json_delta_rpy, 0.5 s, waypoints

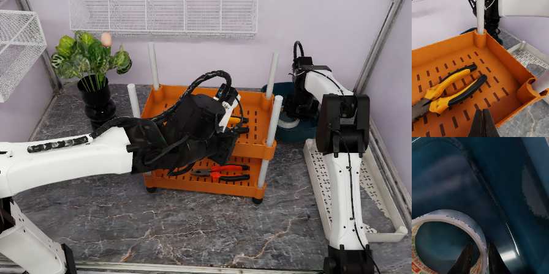R 560 -325 17, 29 -12 -95, -37 -93 0, 18. L 251 -58 258, 70 -52 -48, -60 -80 -1, 0. Camera -249 -4 768, 69 -1 -72, 0 -100 1

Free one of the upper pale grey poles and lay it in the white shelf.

{"right": {"position": {"x": -1.9, "y": -0.2, "z": 42.2}, "rotation": {"roll": 0.2, "pitch": -0.9, "yaw": 0.0}}, "left": {"position": {"x": 0.2, "y": -0.6, "z": -4.4}, "rotation": {"roll": -0.4, "pitch": -0.1, "yaw": 0.0}}}
